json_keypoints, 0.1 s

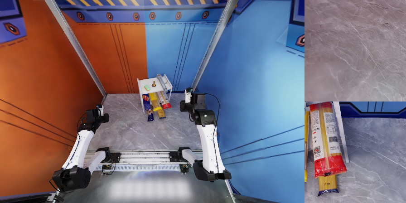R 279 -291 390, 81 3 -59, 3 -100 -1, 34. L 285 344 210, 72 10 -69, 14 -99 0, 44. Camera -127 -67 890, 65 0 -76, -1 -100 -1
{"right": {"points": [182.1, -295.2, 460.2, 278.2, -264.4, 389.9, 280.0, -318.5, 389.5]}, "left": {"points": [198.3, 332.1, 292.9, 289.1, 311.9, 210.5, 280.3, 375.6, 210.3]}}

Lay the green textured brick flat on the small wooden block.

{"right": {"points": [187.4, -296.1, 449.7, 278.5, -264.2, 373.2, 281.1, -318.8, 373.1]}, "left": {"points": [198.2, 332.0, 292.7, 289.1, 311.5, 210.3, 280.2, 375.7, 210.1]}}
